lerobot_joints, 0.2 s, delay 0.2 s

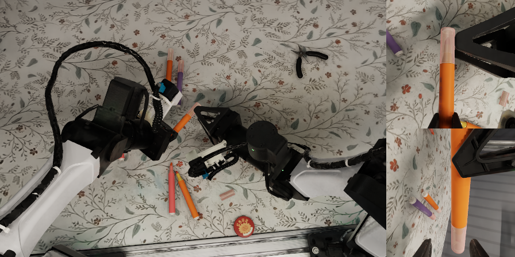R joints 45 102 30 57 1 -91, 308 7 107, 68 68 -28, 19 20 96, 36. L joints -29 84 53 -30 23 6, 269 82 115, 19 -56 -81, -68 -67 30, 14. Camera 50 46 849, 30 -2 -96, -9 -100 -1
{"right_j1.pos": 44.8, "right_j2.pos": 102.3, "right_j3.pos": 29.5, "right_j4.pos": 57.3, "right_j5.pos": 0.8, "right_j6.pos": -91.3, "right_grip.pos": 38, "left_j1.pos": -28.8, "left_j2.pos": 84.3, "left_j3.pos": 52.8, "left_j4.pos": -29.8, "left_j5.pos": 23.1, "left_j6.pos": 5.7, "left_grip.pos": 15}

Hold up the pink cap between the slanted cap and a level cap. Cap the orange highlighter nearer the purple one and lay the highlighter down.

{"right_j1.pos": 46.0, "right_j2.pos": 83.6, "right_j3.pos": 28.3, "right_j4.pos": 27.1, "right_j5.pos": 0.2, "right_j6.pos": -84.2, "right_grip.pos": 38, "left_j1.pos": -34.3, "left_j2.pos": 96.2, "left_j3.pos": 60.0, "left_j4.pos": -23.1, "left_j5.pos": 6.4, "left_j6.pos": -9.4, "left_grip.pos": 0}
